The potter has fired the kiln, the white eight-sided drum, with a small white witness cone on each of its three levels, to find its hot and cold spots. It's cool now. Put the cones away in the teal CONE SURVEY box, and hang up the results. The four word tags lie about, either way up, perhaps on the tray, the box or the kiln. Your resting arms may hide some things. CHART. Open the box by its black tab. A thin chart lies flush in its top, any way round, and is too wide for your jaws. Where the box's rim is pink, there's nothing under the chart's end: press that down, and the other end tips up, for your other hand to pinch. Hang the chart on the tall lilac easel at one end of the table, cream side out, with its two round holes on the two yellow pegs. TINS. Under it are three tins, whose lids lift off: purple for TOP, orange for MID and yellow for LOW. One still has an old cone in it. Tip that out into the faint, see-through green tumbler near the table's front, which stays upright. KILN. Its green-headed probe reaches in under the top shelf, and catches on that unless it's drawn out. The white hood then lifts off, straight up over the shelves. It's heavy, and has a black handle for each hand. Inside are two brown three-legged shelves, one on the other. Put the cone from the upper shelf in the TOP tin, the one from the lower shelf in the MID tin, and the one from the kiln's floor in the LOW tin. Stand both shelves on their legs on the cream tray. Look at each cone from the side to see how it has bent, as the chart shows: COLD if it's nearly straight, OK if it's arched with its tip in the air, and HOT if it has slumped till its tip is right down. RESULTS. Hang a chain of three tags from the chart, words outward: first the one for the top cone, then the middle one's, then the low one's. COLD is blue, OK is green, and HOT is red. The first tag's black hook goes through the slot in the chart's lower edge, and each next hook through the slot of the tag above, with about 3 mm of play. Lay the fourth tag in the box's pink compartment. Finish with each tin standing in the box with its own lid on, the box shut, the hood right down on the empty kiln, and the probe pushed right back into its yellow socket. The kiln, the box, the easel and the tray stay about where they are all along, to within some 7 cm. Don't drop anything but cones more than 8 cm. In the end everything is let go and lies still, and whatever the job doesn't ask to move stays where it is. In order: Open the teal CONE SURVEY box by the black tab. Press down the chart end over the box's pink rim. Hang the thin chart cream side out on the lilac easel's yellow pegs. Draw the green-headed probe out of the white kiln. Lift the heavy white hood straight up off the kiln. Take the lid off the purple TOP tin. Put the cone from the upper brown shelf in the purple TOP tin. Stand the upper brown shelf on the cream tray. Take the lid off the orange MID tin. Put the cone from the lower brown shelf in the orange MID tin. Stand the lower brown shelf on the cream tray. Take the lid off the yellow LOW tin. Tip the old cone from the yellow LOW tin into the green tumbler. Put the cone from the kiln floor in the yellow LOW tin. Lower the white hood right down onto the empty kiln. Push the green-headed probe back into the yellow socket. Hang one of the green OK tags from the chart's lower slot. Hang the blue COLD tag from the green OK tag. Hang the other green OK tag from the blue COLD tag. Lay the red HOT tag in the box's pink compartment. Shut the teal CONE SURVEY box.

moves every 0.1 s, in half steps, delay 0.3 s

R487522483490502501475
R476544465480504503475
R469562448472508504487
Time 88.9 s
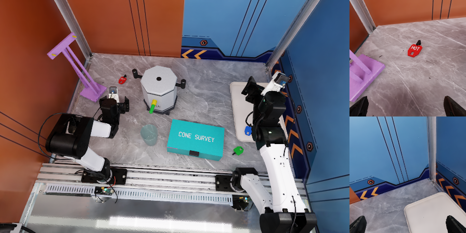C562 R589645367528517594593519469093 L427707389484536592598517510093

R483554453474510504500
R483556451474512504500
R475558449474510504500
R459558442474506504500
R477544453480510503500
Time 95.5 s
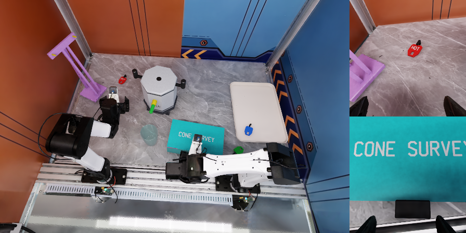C562 R524705311507582556599503483069 L427707389484536592598517510093

R517524513500502494500
R515518509
R510514505
R508512504
R510512503
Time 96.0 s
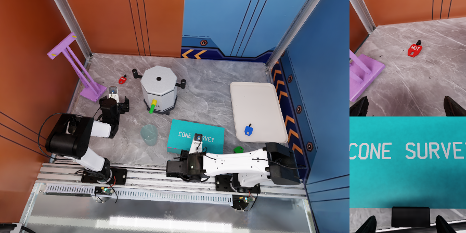C562 R525706313508582556598502482069 L427707389484536592598517510093

R510512503498498496495
R510512503498498496495
R506510502498500496495
R502504500500500500495
R500502500500500500495
R500502498500500500495
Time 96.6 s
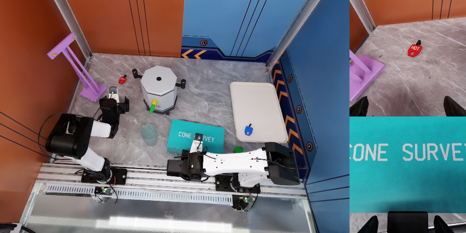C562 R526708313510582556598501482064 L427707389484536592598517510093

R500502498500500500495
R500502498500500500495
R502502500500500500495
R500500500500500500495
R500500500500500500495
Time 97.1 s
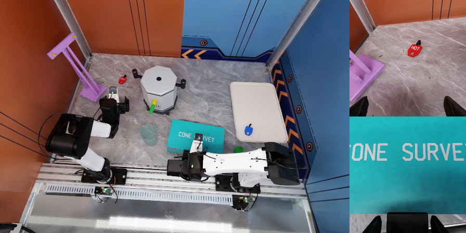C562 R526708313509582556598501482055 L427707389484536592598517510093

R500500500500500500495
R500500500500500500495
R500500500500500500495
R500500500500500500495
R500500500500500500495
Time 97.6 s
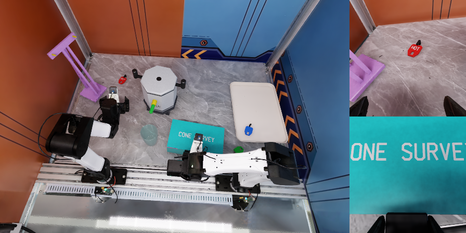C562 R526708313509582556598501482046 L427707389484536592598517510093

R500500500500500500495
R500500500500500500495
R500500500500500500508
hold
hold
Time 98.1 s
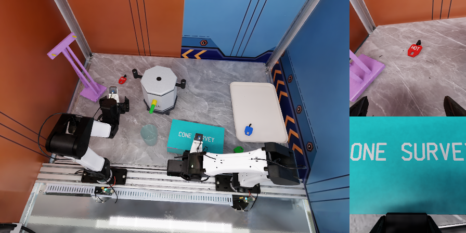C562 R526708313509582556598501482044 L427707389484536592598517510093

hold
R508474502502500496500
R518450505503500490500
R519416515505498490500
R520388527507496490500
R517376543510494493500
R515374557514492495500
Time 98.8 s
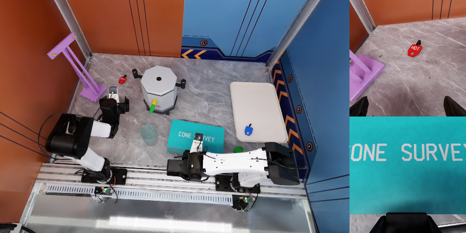C562 R526705313511582556598499482044 L427707389484536592598517510093

R516382571516492493500
R517386583518490493500
R516394599522490493500
R515400611524490495500
R513416615526492494500
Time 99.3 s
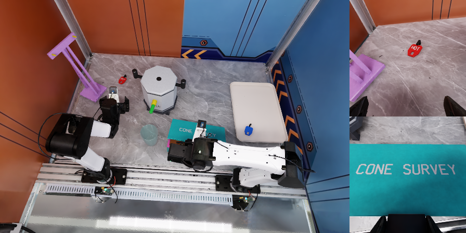C562 R528684323510582556599499483044 L427707389484536592598517510093

R511430616526492494500
R506448598524492495500
R504460598522494497500
R504468600520496497500
R502474594516496499500
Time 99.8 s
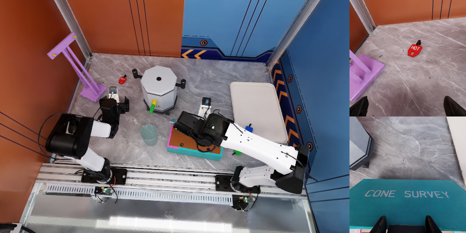C562 R531673339509578562599501485044 L427707389484536592598517510093

R504484594514498499500
R503492588512498501500
R503496578510498501500
R502502566506498502500
R501506556
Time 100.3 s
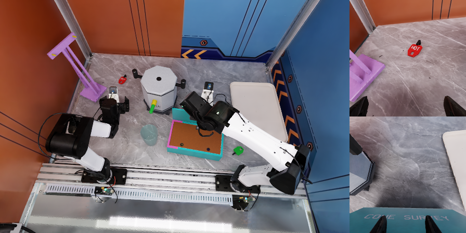C562 R534670356511572568599500484044 L427707389484536592598517510093

R501506548504498502500
R500508540
R500510532
R500510530
R497508524
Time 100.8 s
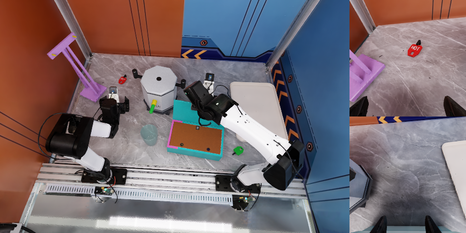C562 R535671365513570570599499483044 L427707389484536592598517510093

R499510522
R501512520
R503514522500500502500
R503516520
R503514516
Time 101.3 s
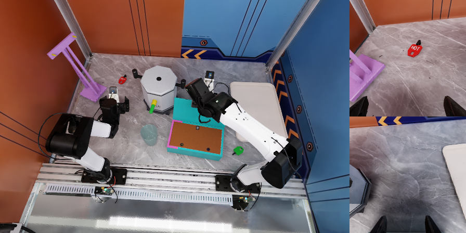C562 R536672369512569571599499483044 L427707389484536592598517510093

R503512510
R502512506
R500512506
R500510504
R500510504
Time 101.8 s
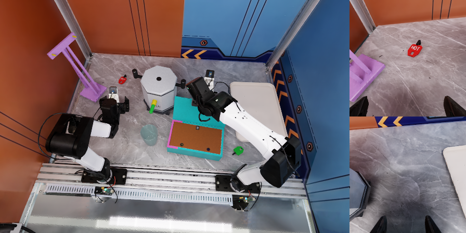C562 R536673371513569571599500483044 L427707389484536592598517510093

R500510504496500502521
R500510502496500502521
R496502500498500502512
R488492499
R488492499
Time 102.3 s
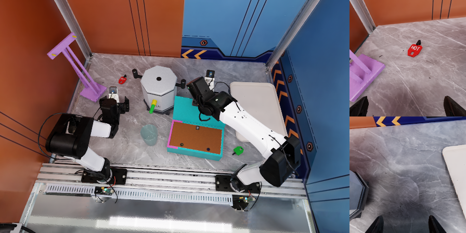C562 R538675371515570570598498481063 L427707389484536592598517510093

R492492498
R492492500
R492492500
R494492500
R494492500
R494492500
R496492500
R498492502
R502494504
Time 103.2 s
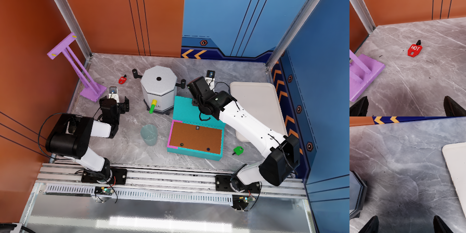C562 R537675371513571569598499482063 L427707389484536592598517510093

R502494504
R502494504
R502494504
R502496504
R502498502
R502498502
R502498502
R502498502
R502498502
R502498502
hold
R504484500 L512506473488500499460
R506470498500500498500 L523512445476500497460
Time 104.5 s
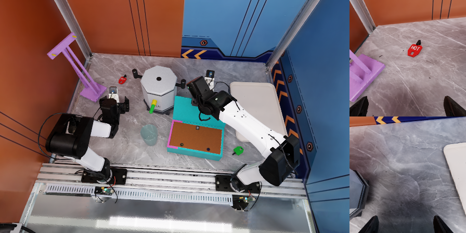C562 R537674371513571570598500482063 L427707389484536592598517510093

R506460494498500498500 L528514428468500498460
R505458490494496502500 L529506418468500498460
R503468484490492507500 L529514412464500498460
R501476480487490511500 L533512408462500498473
R499482480487488511500 L522512425468498500491
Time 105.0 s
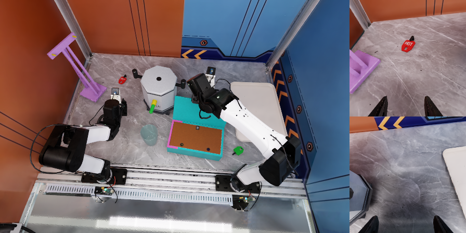C562 R537668372512569572598502482063 L433705382488543589599516506027

R504488470487486519500 L520500431470498500500
R509494457486482527500 L522486433474500498500
R513500449484480531500 L530470432480502495500
R516514439482478533495 L534464432482502493500
R516528433480476533495 L534468430480502495500
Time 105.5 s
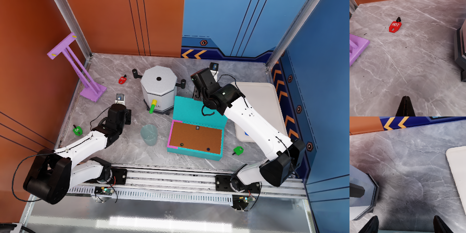C562 R538662369501572570598512485063 L442703367495558581599513497000

R514536431480474533495 L534472432478500495500
R512532429482474535495 L538472436478500495500
R510528427484472535495 L543474441478498495500
R508528425484472537495 L547474443478498495500
R497524444488474527495 L524486461484494499500
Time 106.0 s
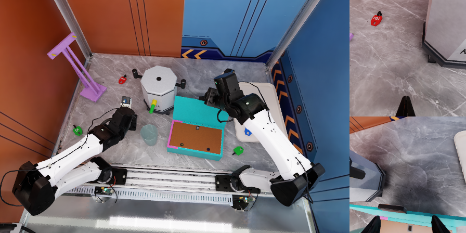C562 R545664360484575564595529489057 L453696356505565576599507488000

R495526442486474527495 L526490466484492501500
R494530438486474529495 L534490470484494501500
R506536426484474535495 L558484468484498501500
R498526436488476529495 L541484478490496501500
R488522435490474531495 L539488478488494503500
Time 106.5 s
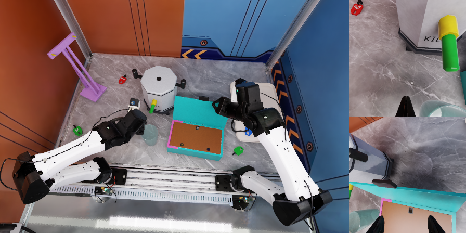C562 R550666351468573560589545493048 L465692348510573568599501484000

R486524433490474533495 L545490479486494505500
R491532420488474537500 L563490478484496505500
R488524431490476533500 L547492481488498505500
R478524431492476535500 L545496479488496505500
R476524431492480537500 L551500477486498505500
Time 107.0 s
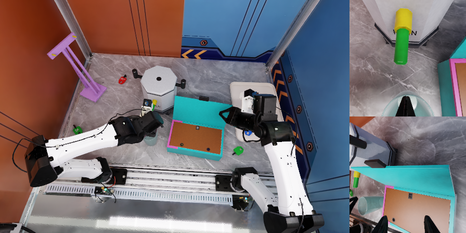C562 R556670341455569556581558494040 L480691344512579560598499481000

R480530429490484539500 L569504476482500505500
R478522437492484535500 L555504479484498505500
R473518448494484536500 L539514482484496507500
R469516456496486536500 L527518480486496507500
R472514460496488534500 L525522482488498509500
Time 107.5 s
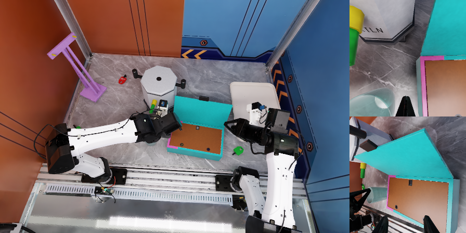C562 R559674331446563555572569492040 L494691341512583555598498481000

R470508464498490532500 L521520483488498509500
R470504470498490530500 L517514485490498507500
R472504474498490530500 L511510487492498506500
R473502476500492528500 L505508488492498506500
R475502479500492528500 L505508488492500506500
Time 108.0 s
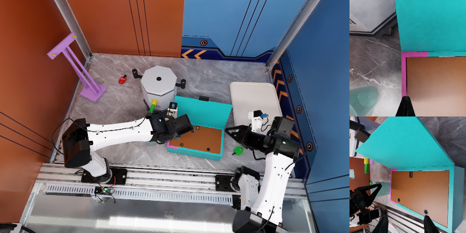C562 R559677327439559553565575491040 L502695339510586550598499482000

R473500482500492526500 L499506490494500506500
R475498483500494526500 L499506490494500508500
R475498483498494526500 L501508490494498508500
R477498485498496526500 L501508490494498508500
R475496487498496526500 L493506490494500508500
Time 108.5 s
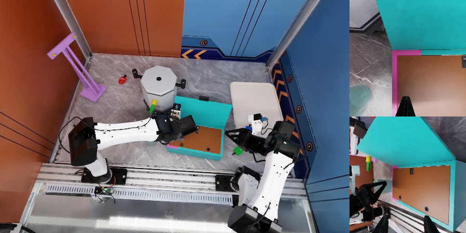C562 R559679325437557553562578491040 L505697339510587548598499482000

R475494487499496524500 L489502491496500506500
R475492489499494524500 L488498493496500506500
R475492489499496522500 L488498493496500506500
R480492493499496520500 L488498493496500506500
R484490495501498516500 L490498495498500506500
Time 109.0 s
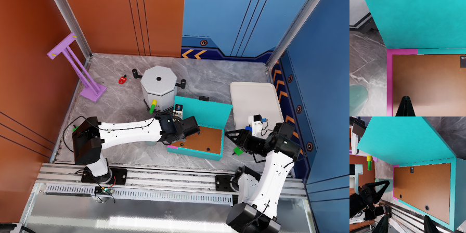C562 R558679324435555552560580490040 L506698338510588547598499482000

R490490499503498510500 L492498496
R494492500502500506500 L496498498
R498496500
hold
hold
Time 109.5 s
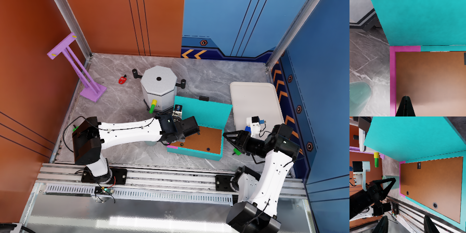C562 R556678323430550551553584491040 L505699337507589546598501482000

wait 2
L506518504502500498500
L510532507502500496500
L510536507
L504546504
L498546502
L496540502
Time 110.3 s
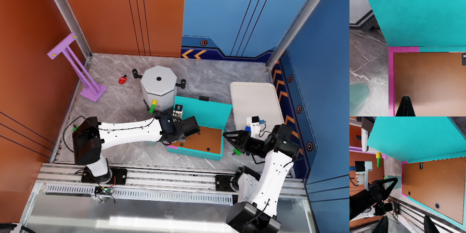C562 R555678323429549551553585492040 L506699338509588546598499482000

L496536502
L496534502
L494534500
L492536500
L492538500500498504500
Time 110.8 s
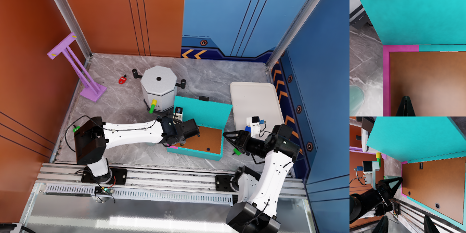C562 R555678323430549551552585491040 L506704338509588546598499482000

L492538500
L492532500
L490530501
L490528499
L490528499
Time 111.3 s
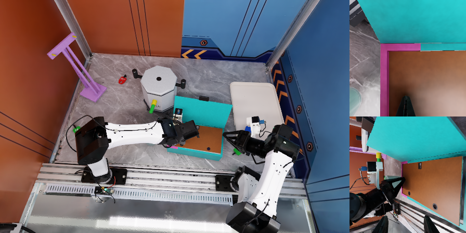C562 R555678323430549551552585491040 L506706338509588546598499482000

L490528499
L490528499498500506500
L490524499498500506500
L490516499498500506500
L494508498
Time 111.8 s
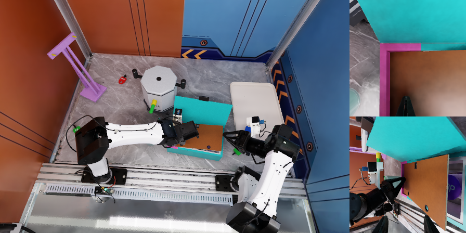C562 R556678323430549551553585491040 L506708338509588547598499483000

L500504498
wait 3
L502502496
L502502496
hold
hold
R499496518496508496500
R498492532492516492500
R485496543498514492500
R479500553502514496500
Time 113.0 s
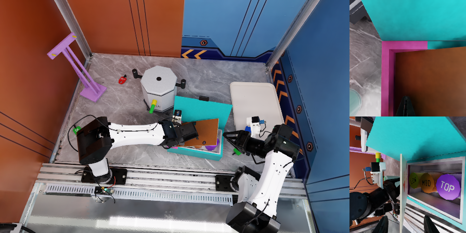C562 R556678324431550552553584490040 L505710338507588547599501483000

R477512553502514500500
R479510551504512502500
R485504547508512500500
R486500541510510499500
R488496533510506499500
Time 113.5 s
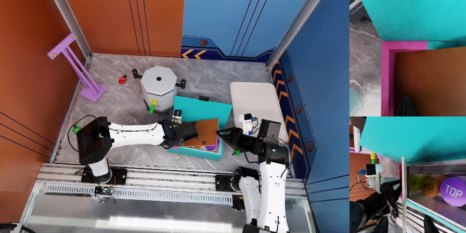C562 R549682327432554549556582487040 L505710338507588547599501483000

R488496527510504499500
R489494523510502499500
R491492519510500499500
R491492519510500499500
R489494517510498499500
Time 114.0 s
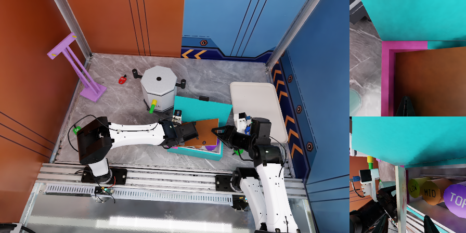C562 R546685330432554550555582486040 L505710338507588547599501483000

R487498515508498500500
R491494515508500500500
R495490516508500500500
R499488516510500499500
R499488516510500497500
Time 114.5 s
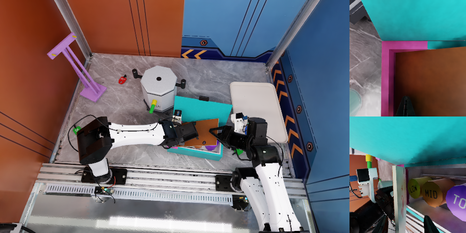C562 R544686330431554549555582486040 L505710338507588547599501483000

R499488514510500497500
R499488514510500499500
R499488512508500500500
R498490508506500500500
R498494506
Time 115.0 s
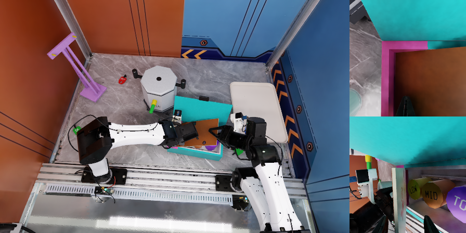C562 R544686331432554550555582487040 L505710338507588547599501483000

R500494502
R500496502
hold
hold
hold
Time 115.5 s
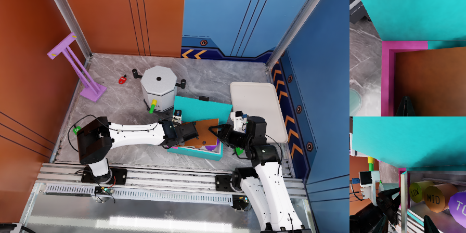C562 R543685332432553551556582489040 L505710338507588547599501483000

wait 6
R500496500500500500492
R500496500500500500492
R500498500500500500484
R500500498500500500484
R500502498500500500484
R500502498500500500487
R500502498500500500489
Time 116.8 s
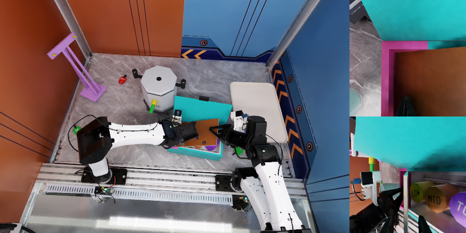C562 R543684333432552551556582489020 L505710338507588547599501483000

R500502498500500500493
hold
hold
hold
hold
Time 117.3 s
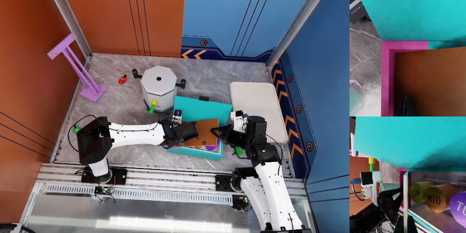C562 R543684333432553551556582489003 L505710338507588547599501483000

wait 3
L492480498498500504500
L484460495496500506500
L478434495498500506500
L472410502
R500480498498498500498 L467386512512498495500
R500458494496498500498 L461368516517498489500
R498446496 L469386520519498487500
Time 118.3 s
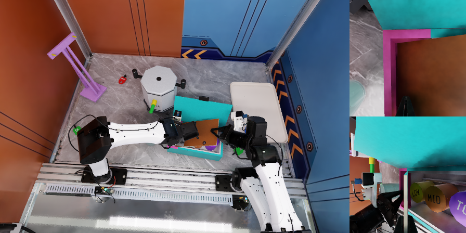C562 R544684332432553552555582489003 L503708335503592539598505482000

R498448496 L477414523519498491500
R498462494 L485444523518498495500
R498472494500498500498 L489456523516498497500
R496472496 L493456524518498495500
R496470498 L495456524518496495500
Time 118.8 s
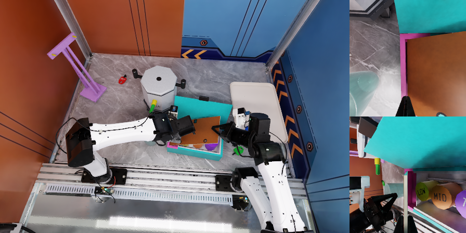C562 R544678332432553551556582488003 L500697334506592539598502481000

R498466500 L495456524518496493500
R498466502 L495462522516496495500
R498476500 L495474518512498497500
R498484500 L497490512508498500500
R498488498 L498502504
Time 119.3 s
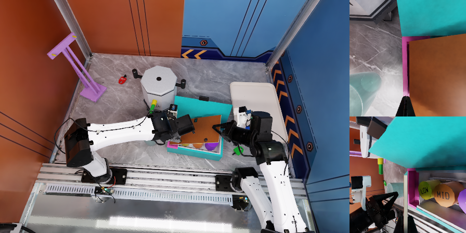C562 R544674332432553552555582488003 L499692336508590544598500482000

R498486500 L500504500
R498486500 L500506498
R498486500 L502506498
R498488500 L502506498
R498492498 L502506498
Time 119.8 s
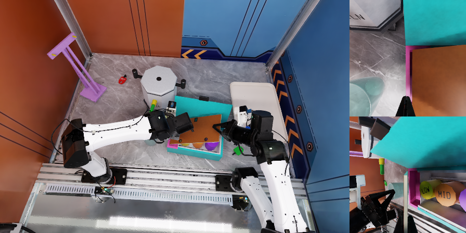C562 R544673332433553551555582488003 L499691337507588546598501482000

R500498498 L502506498
L500506498
L500506498
L500506496
L500504496
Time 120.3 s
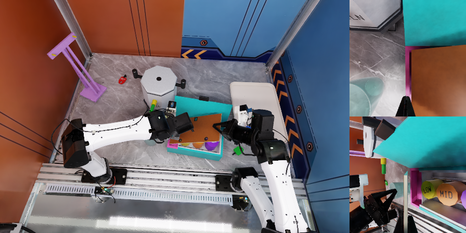C562 R543672332432553551555582488003 L499691337508588547598501482000

hold
hold
hold
hold
L495488514510514499540
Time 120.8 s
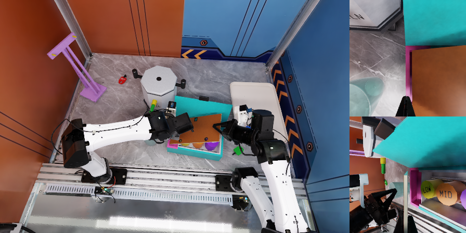C562 R543672332432553551556582489003 L499691337508588547598501482000

L492476531520526499540
L481460545532538498526
L477442559540542496500
L472436564546544495500
L472434566548546497500
L472438566550546499500
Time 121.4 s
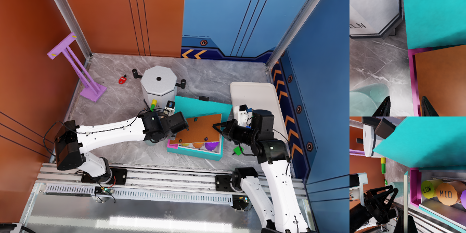C562 R543672332432553551556582489003 L494689341515584552595502469039

L474436566550548499500
L479438559550548497500
L485438555552550495500
L489438551554550493500
L491436549556550493500
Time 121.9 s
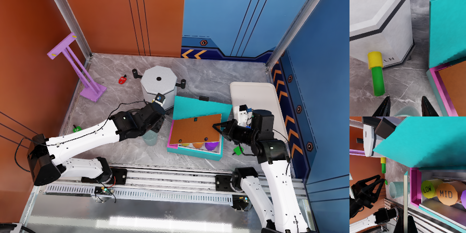C562 R543672332432553551556582489003 L483682352528569566586513451039

R488486507496494506498 L495432544560550490500
R479472513493490512498 L496428538562550490500
R463454524487484521498 L502428530562548490500
R452442529484480529498 L503426524562546490500
R451444525486482529498 L511430515554542491500
